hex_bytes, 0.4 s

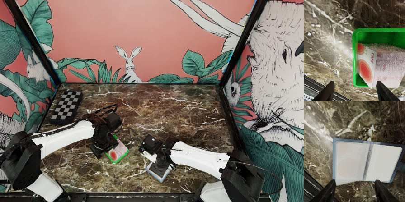R 48 815 274, -5 99 11, 54 -7 84, 61. L -208 795 333, -2 100 -4, 73 4 68, 65. Camera 881, 1 77 63, 100 -1 0

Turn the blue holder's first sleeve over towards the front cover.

80180A8077F48087FA56D8008008017F57F37FA4BF
